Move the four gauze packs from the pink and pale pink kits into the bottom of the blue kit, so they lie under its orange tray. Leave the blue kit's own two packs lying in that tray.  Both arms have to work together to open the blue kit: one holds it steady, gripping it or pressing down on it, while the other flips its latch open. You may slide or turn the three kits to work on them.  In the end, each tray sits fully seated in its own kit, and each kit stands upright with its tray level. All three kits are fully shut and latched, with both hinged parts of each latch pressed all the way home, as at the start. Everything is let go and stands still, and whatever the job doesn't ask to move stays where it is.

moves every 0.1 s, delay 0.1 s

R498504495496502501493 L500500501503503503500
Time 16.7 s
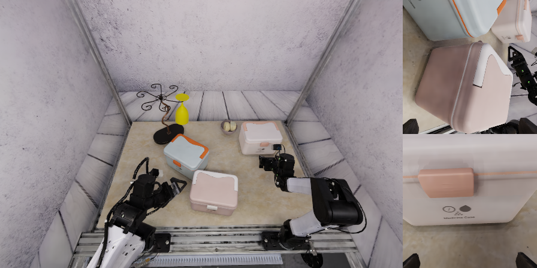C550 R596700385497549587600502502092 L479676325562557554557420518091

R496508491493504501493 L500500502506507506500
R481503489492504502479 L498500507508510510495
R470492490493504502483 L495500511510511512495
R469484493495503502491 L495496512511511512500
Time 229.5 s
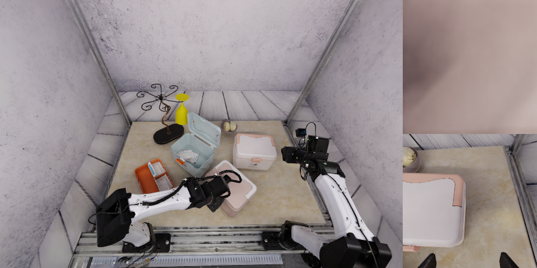C550 R605662369502565576600500497061 L519694322529592527568500426043

L483499486480500525500
L485495487480500524500
L493492493484500519500
L501489499488500514500
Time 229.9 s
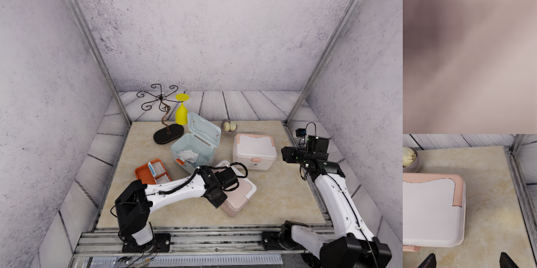C550 R605662369502565576600500497061 L518693321510599509568500427043

L502490499493500508500
L502492499496500504500
L506493502502499498500
L513493507505499494500
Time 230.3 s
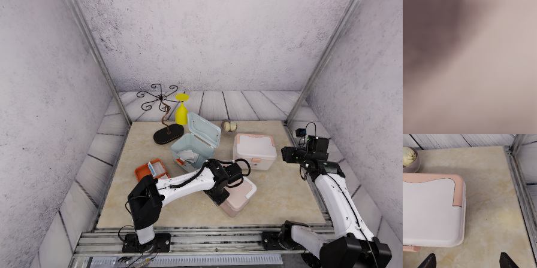C550 R605662369502565576600500497061 L518692321503600503568500426043

L515492508510499488500
L515491509514498483500
L515488509518498479500
L515486509519498478500
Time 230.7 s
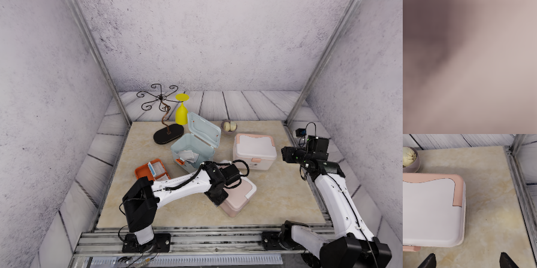C550 R605662369502565576600500497061 L518693321514598513567500426043

L515485508519497477500
L515484508519497477500
L515484508519497477500
L516485509518497477500
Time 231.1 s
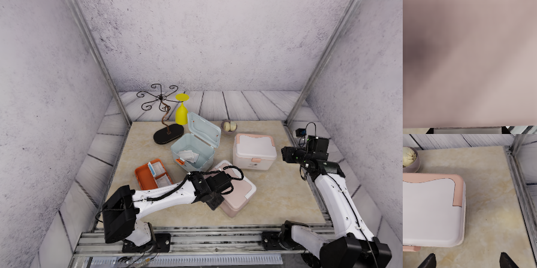C550 R605662369502565576600500497061 L517693321529592526567500426043

L516487509518497478500
L516489509517497478500
L516488509517497478500
L515486509517497478500
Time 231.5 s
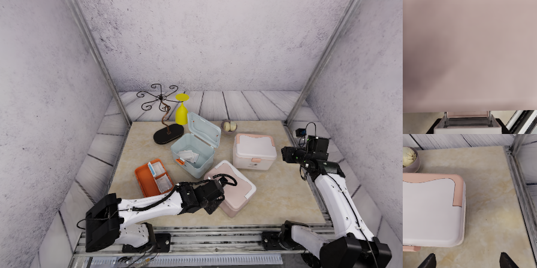C550 R605662369502565576600500497061 L518693321543581539567500426043

L514483508518497477500
L513480507518497476500
L513477506519497474500
L512475506519497473500
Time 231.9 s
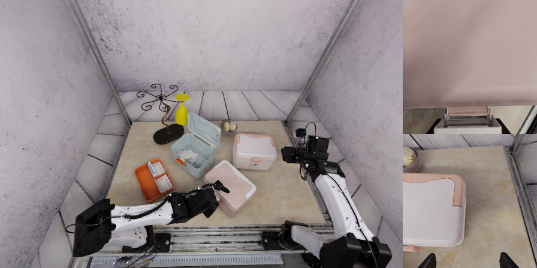C550 R605662369502565576600500497061 L518694322556566551567500426043

L512472505520497472500
L512470505520497471500
L510470504520498471500
L509470503519498471500
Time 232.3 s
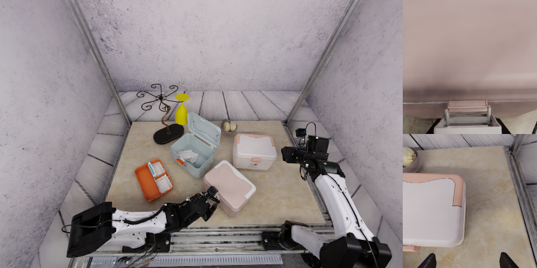C550 R605662369502565576600500497061 L518694321566545561568500426043

L508475502515498477500
L507480502510499484500
L505483501507499489500
L505487501505499492500
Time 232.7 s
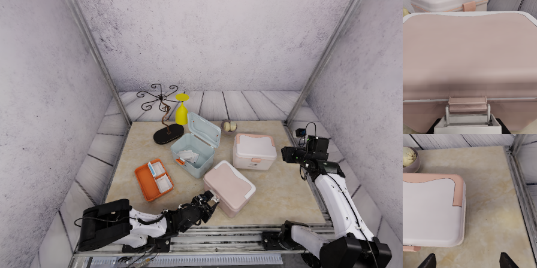C550 R605662369502565576600500497061 L518694321570531564568500426043

L504490500504499493500
L504493500503499494500
L503495499503500496500
L502498499502500497500
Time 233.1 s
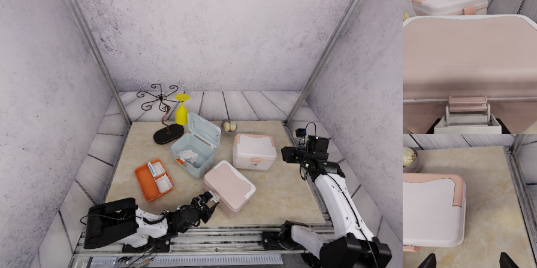C550 R605662369502565576600500497061 L518694322571528565568500426043

L502498499
L502498499
L502498499
L502498499
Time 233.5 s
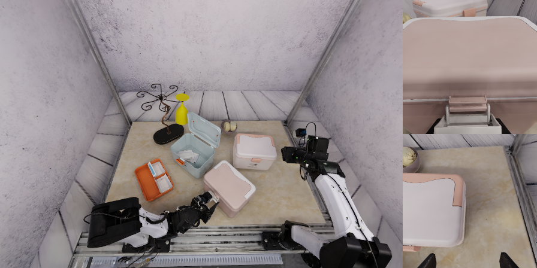C550 R605662369502565576600500497061 L518694322571527565568500426043

L502498499
L502498499
L502498499
L502498499
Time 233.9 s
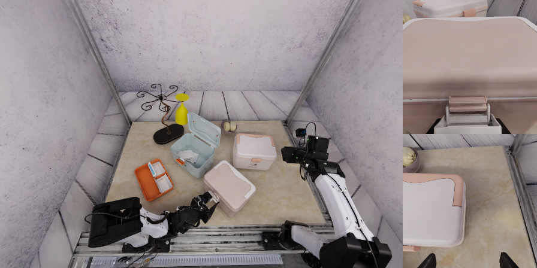C550 R605662369502565576600500497061 L518694321571526566568500427043

L502498499
L501498499
hold
hold
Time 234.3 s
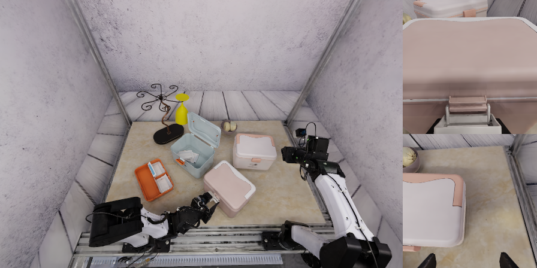C550 R605662369502565576600500497061 L518694321571526566568500427043

hold
L501498500
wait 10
L501499500500500500516
L501499500500500500516
L501499500500500499510
hold
